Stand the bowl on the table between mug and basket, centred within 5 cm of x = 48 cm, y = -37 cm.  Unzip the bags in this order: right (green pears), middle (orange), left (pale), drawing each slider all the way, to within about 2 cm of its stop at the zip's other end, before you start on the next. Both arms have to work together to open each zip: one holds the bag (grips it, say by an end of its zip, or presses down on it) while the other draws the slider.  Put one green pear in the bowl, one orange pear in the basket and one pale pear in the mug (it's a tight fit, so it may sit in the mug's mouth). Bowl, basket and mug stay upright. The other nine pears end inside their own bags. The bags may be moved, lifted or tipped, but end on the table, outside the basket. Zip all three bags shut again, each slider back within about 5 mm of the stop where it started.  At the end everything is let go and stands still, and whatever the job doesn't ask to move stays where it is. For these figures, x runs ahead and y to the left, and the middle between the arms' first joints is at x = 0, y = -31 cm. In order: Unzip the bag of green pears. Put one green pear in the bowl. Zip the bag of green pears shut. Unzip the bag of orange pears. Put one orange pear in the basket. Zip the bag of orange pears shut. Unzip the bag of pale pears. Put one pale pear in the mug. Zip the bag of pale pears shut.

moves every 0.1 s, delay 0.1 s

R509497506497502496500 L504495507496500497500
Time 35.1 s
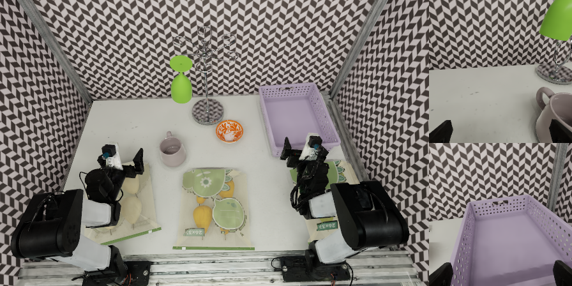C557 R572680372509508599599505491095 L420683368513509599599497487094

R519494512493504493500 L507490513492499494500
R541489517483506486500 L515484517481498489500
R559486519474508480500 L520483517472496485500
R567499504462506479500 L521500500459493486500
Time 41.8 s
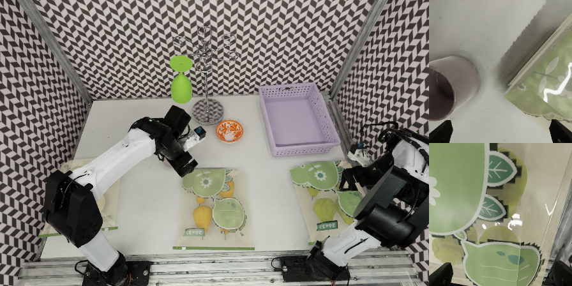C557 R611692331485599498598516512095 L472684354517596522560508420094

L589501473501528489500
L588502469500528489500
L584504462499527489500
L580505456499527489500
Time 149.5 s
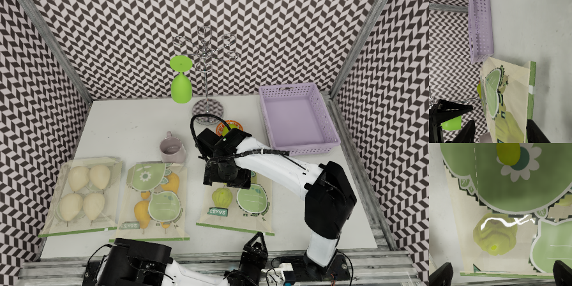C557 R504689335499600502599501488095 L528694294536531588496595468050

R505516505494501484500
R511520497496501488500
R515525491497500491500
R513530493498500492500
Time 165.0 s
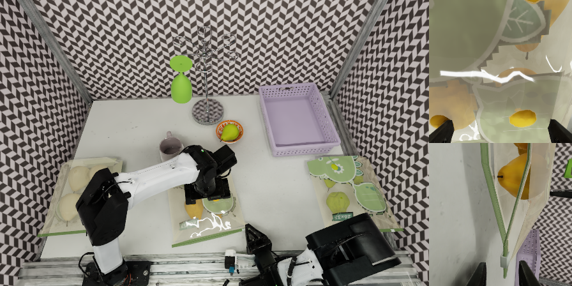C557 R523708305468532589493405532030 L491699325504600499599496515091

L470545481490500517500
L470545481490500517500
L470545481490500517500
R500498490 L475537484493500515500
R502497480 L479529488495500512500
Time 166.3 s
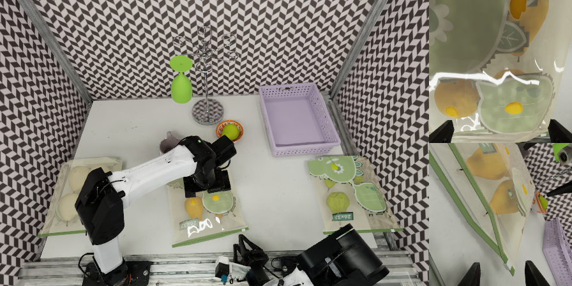C557 R513702293464531588542421545042 L491690331506600502598494518091

R470501489487510546507 L483505576507500506500
R469504489486510547505 L483506579507501506500
R468508490486510548508 L486503574507503505500
R469510491485510548506 L487501569507503504500
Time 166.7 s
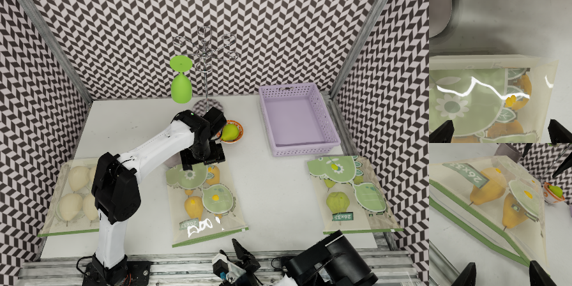C557 R504703290460528587574453549051 L487690357505599509597493523091

R474510493488509542506 L489511546504504505500
R478509493490507536500 L491522526501504506500
R485505495494505524500 L494538504497504508500
R492502498497503515500 L499546497496503507500
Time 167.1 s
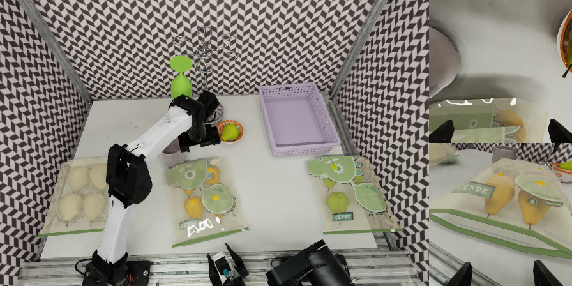C557 R497707287458525587589490545057 L483692373504599513597493523091

R496500499500502508500 L500542493497502506500
R498501500501501504500 L502536491499502504500
L504522494501502503500
L505512497502502502500
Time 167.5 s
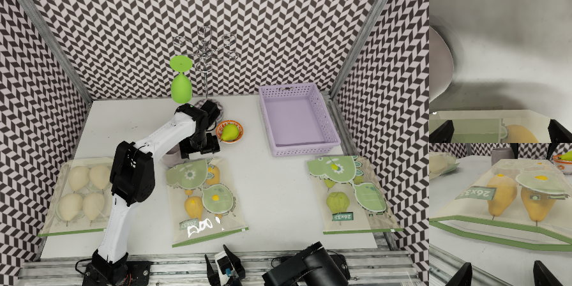C557 R496707287457524587590501544057 L482704370500600507598499522091

L505503500503502501500
L502503500503501502500
L501503499502501502500
L500503498501501503500
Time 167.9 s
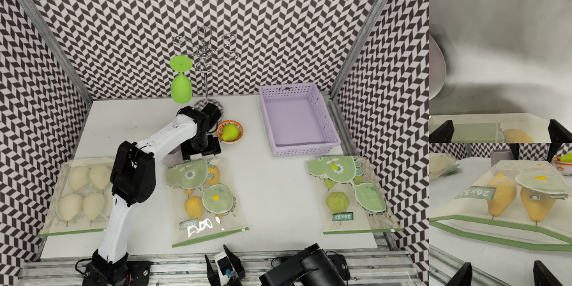C557 R496707287458522588590501543057 L483705371500600509598498521091

L500502497
L500501498
L499501499
L498501499
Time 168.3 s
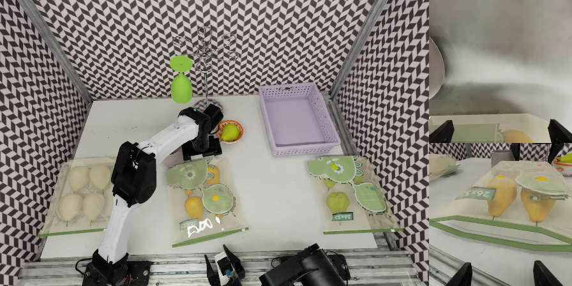C557 R496707287458522588590501543057 L484705370499600510598499520091

L498501499
L499501499
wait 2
R491501502501502499500 L501500497
R482502504501504500500 L503500494500501500500
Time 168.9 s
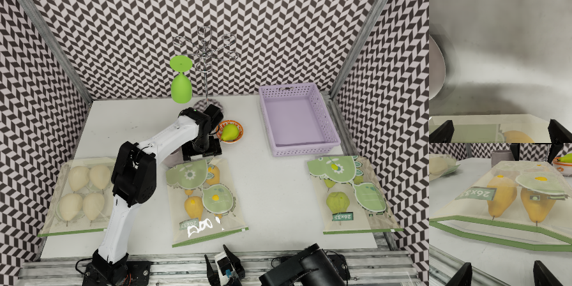C557 R495707287458522588590501543057 L484705370498599510598500520091

R475503507501506500496 L503501494
R474502508502507499500 L503499496
R483501512502506499500 L504495500
R492500517502506498500 L503494502
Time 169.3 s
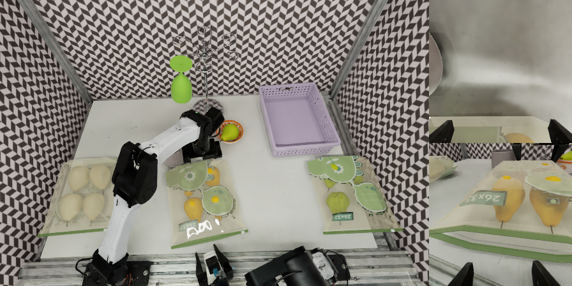C557 R487708288463522590593502537054 L484707368497600508598502519091

R500500523502506497500 L503494502
R499500525501506498500 L503494502
R495501525500506499500 L503494502
R493501526500506499500 L503494502
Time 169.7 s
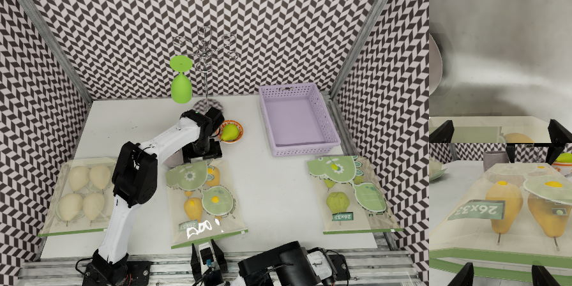C557 R485708295471521593595501530054 L484707368497600508598501519091

R490502526499506499500 L502494502
R488503527498506499500 L502495501
R487504525497505499500 L502496495499500499500
R486505523495503500500 L502497490497501499500
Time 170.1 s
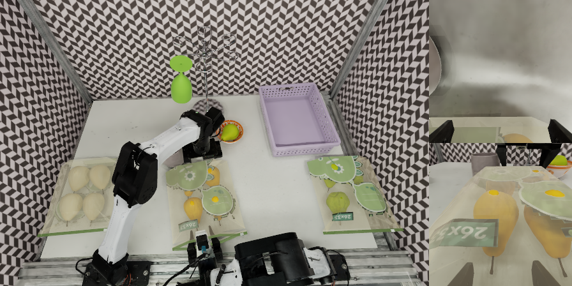C557 R484708305479521596598499521054 L484707369497600509598501519091

R488506521495500500500 L502498489496501499500
R489508520494499500500 L501499490496501499500
R490509518494498500500 L500500492496500499500
R490508516495497500500 L499500493496500499500
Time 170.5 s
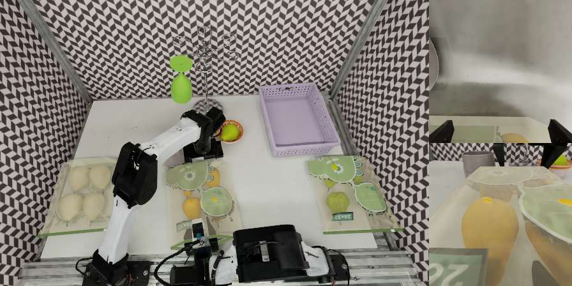C557 R481709312484523596599499517054 L485706368498600509598500518091

R492507510495496500500 L499500493497500500500
R494507505496496500500 L499501492496500499500
R495506504496497500500 L499501491495500499500
R496506503496498500500 L499502491495500500500
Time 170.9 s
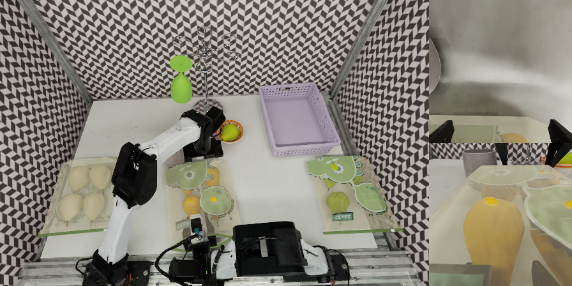C557 R480710315482524596598499518054 L485706369498599511598500518091

R497506503496498500500 L499503491495500500500
R497506503496498500500 L499503491495500500500
R498506503497498500500 L499503491496500500500
R499504503 L500503491496500500500
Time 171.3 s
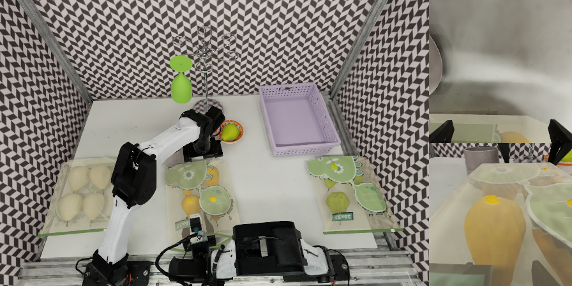C557 R479710315481525595598499520054 L484705369498599510598500518091

R499503502 L501503491496500500500
R499502502 L501503491496500500500
R499502503 L501503491496500500500
R499503503498500500495 L501503491496500500500
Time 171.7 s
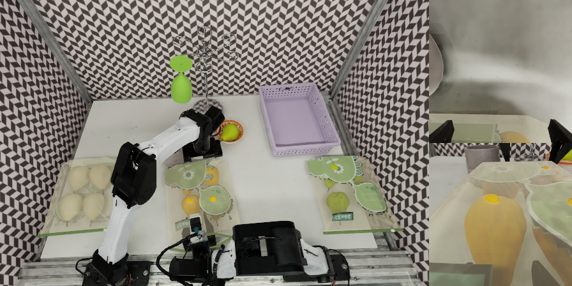C557 R479711315481526595598499520054 L484705369498599510598500519091

R499504502498500500495 L501503491496500500500
R500504503499500500491 L502503491496500500500
R500503503499500500491 L501503491496500500500
R500502503499500500491 L501503492496500500500
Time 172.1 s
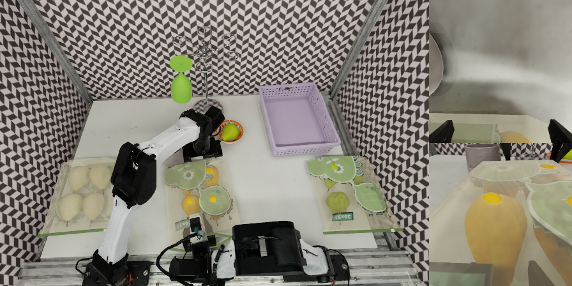C557 R479711315480526595598499521045 L484705369498599510598500518092

R500502503499501500491 L501503492496500500500
R500502503499501500491 L501503492496500500500
R500502503499501500491 L501503492496500500500
R500501503499501500491 L501503492496500500500
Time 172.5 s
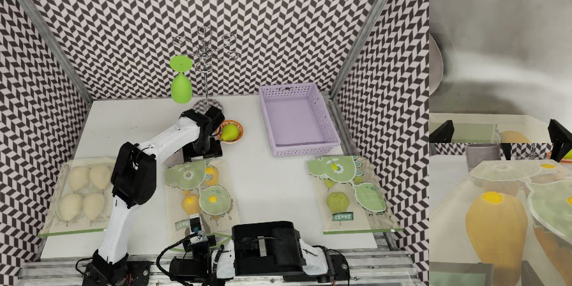C557 R479711315480526595598499521033 L484705369498599510598500518092

R500501503499500500491 L501503492497500500500
R500501503499500500491 L501503492497500500500
R500501503499501500491 L501503492497500500500
R500501503499500500495 L501503492497500500500
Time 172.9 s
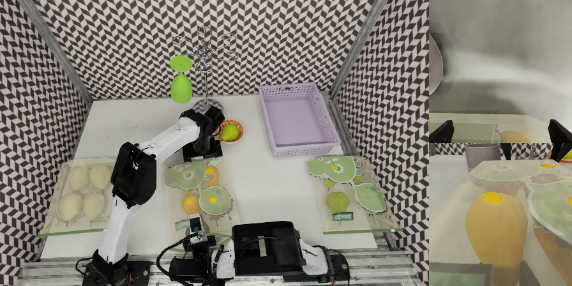C557 R479711315480526595598499521030 L484705369498599510598500518092

R500501503499500500495 L501503492497500500500
R500501503499500500495 L501503492497500500500
R500501503499501500506 L501503492497500500500
R500501503 L501503492497500500500
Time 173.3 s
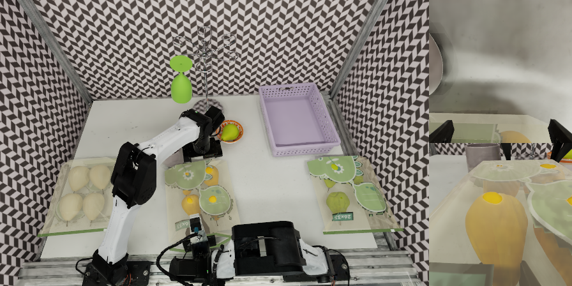C557 R479711315480526595598499521030 L484705369498599510598500518092

R500501502 L501503492497500500500
R500501503 L500498500498500500500
R500501503 L499494509500499499500
R500501503 L499482511
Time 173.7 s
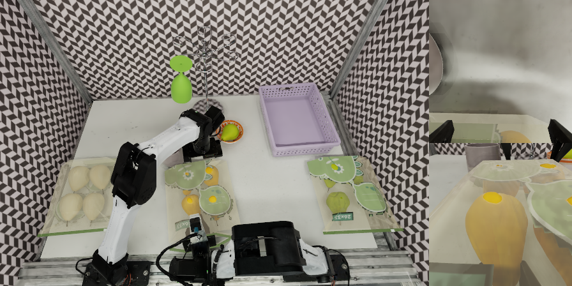C557 R479711315480526595598499520030 L484705369498600510598500518092

R500501502 L497475513502499500500
L496473507
R499501496 L494474501502499503500
R498500495 L493486483501499504500
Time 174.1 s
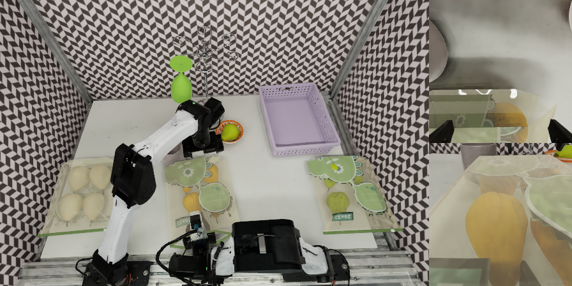C557 R480712317482527595598499519030 L486696367502600506598497518092

R499500496 L494492469502499502500
R499500498 L497497452502500501500
R499500498 L503498449503500498500
R499500498 L507500462506499496500
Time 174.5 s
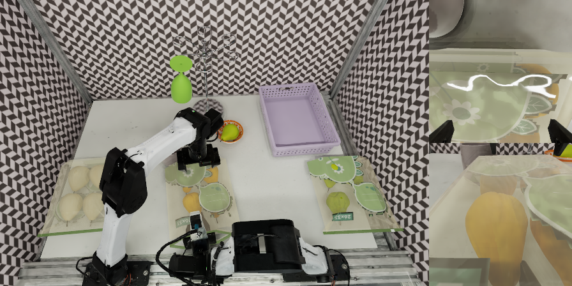C557 R480712317482527595598499519030 L482695349497600495598504518092

R499500498 L508505473507498496500
R501499493499499500500 L508516494508497497500
R502498488 L507524508509497498500
R504497483498499499500 L504528516507498500500
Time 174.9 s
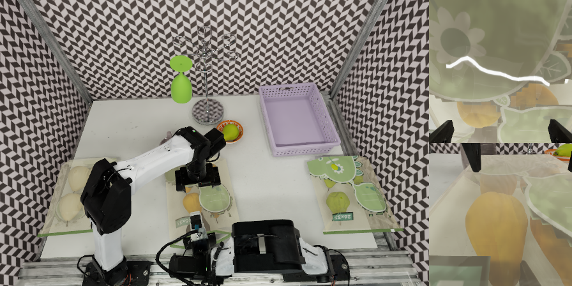C557 R480712316482527595598499519030 L482696333498600491598503518092

R506496481497499499500 L501529515506499503500
R508496478496498499500 L500524516505500503500
R510496474496497499500 L499523516506500504500
R511497471496495498500 L498523518506500504500
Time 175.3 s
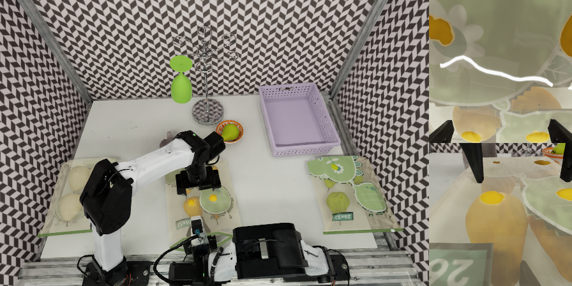C557 R481711312482528594598500518030 L483698331500599489598502519092

R511497470496494499500 L497523521508500505500
R511498469496494499500 L497523523509500506500
R512498468496493499500 L497523527511500506500
R512496470497494499500 L493528529511499508500
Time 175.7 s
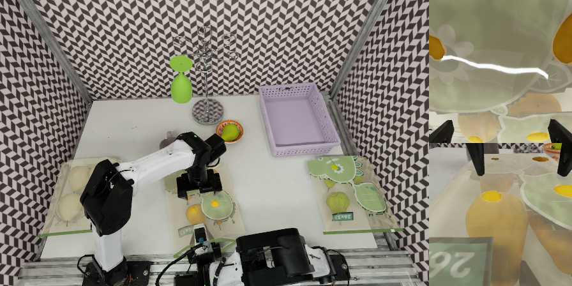C557 R483711305479531593598500522030 L484698328502599484598501517092

R513496474497495499500 L490532526510499509500
R510495483497497500500 L487536522508499511500
R507495487498497500500 L485540521507500512500
R506495490498498500500 L484540523508501513500
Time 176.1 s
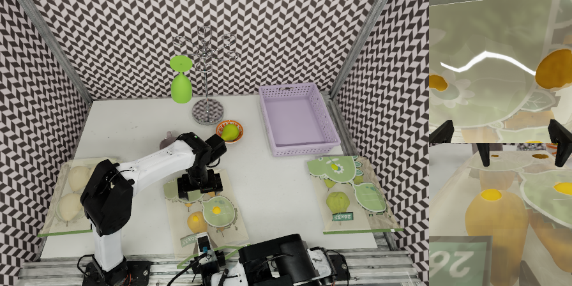C557 R485712299476532592597500525030 L485698328503599483598500518092

R505494491 L484539524508501513500
R505494492 L484539524509501513500
R504494492 L484539525509501513500
R504494492 L484539525509501513500
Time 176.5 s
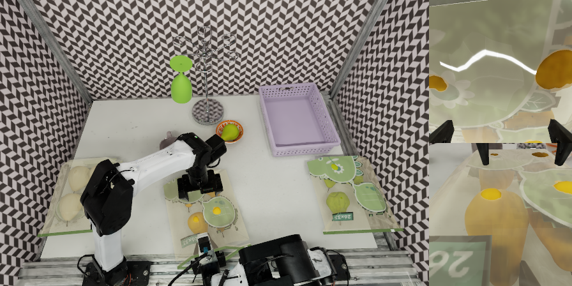C557 R486712299476533591597499525029 L485698327503598483598500519092

R504493492 L484539525509501513500
R504493492 L484539525509501513500
R504493492 L484539525509501513500
R502495496 L485536516510500512500
R500496501498500500500 L486533507511498512500
R499496506 L487530501512497511500
R498497512496501500500 L488527496510496510500
R498496519495501500500 L489527503506497509500
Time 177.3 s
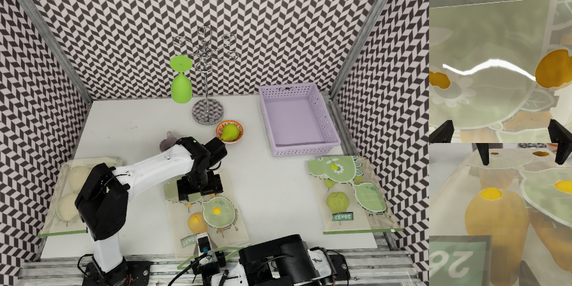C557 R485712299476533591597499526029 L485699327503600492598499521092

R498496524493501500500 L488527511503497509500
R498495530493501499500 L488528516500498509500
R499496533492501499500 L490529518499498508500
R499493534490501498500 L491529519498499507500
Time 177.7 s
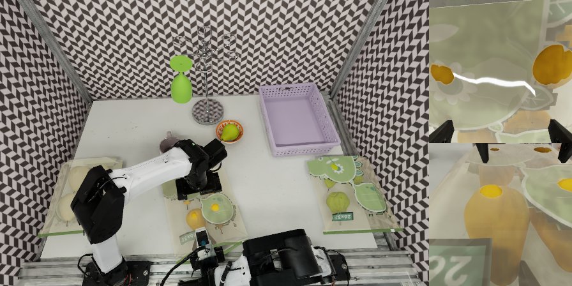C557 R484713303475538589596499527029 L483699331500600500597500523092

R499491533488501498500 L492529518497500507500
R500488532486501498506 L492530518497501507500
R501486530485501497500 L493531516496501506500
R502489522488501498506 L493532515495501506500
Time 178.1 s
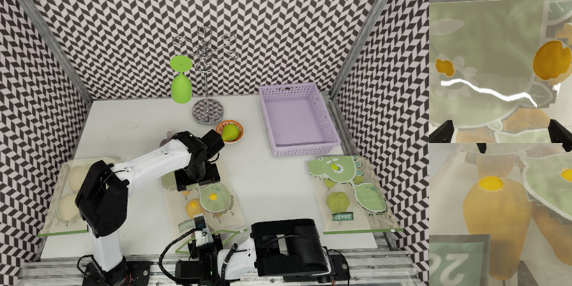C557 R483712310477547585596499527027 L482698339500600504597499525092

R502493516491501498500 L493535514494501506500
R503496511493501499500 L495537514494501506500
R504497508494501499506 L493538516495501506500
R504496507495501499500 L493538519496501506500
